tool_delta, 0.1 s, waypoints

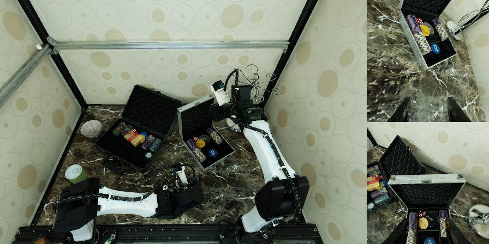R 132 585 565, -43 57 70, 86 2 51, 49. L 52 772 317, 38 52 76, 81 -58 -1, 50. Camera 892, 1 77 64, 100 -1 0

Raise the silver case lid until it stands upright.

R508500494500503499501 L500499500500500500500
